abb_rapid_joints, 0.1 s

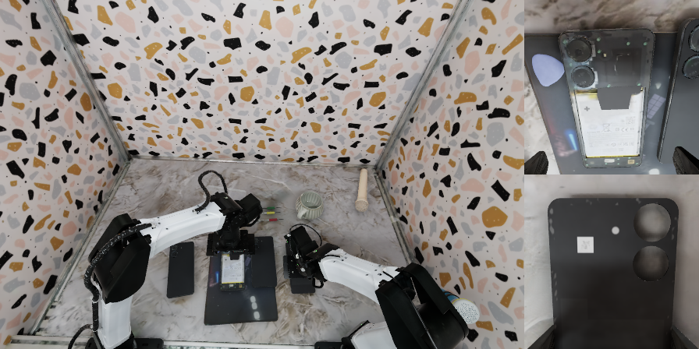R joints 32 83 35 -25 9 27, 242 -183 14, 34 3 -94, 7 -100 0, 78. L joints -46 114 88 -65 0 -50, 258 37 73, 1 0 -100, 6 -100 0, 94. Camera -99 -40 831, 68 -1 -74, 1 -100 3
T_ROB_R: MoveAbsJ [32.1,82.9,35.4,-25.0,8.9,26.9], vmax, fine, tool0;
T_ROB_R: g_MoveTo 78.3;
T_ROB_L: MoveAbsJ [-46.2,113.8,88.3,-64.7,-0.3,-49.5], vmax, fine, tool0;
T_ROB_L: g_MoveTo 94.3;

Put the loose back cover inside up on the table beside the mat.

T_ROB_R: g_MoveTo 70.4;
T_ROB_L: g_MoveTo 94.6;
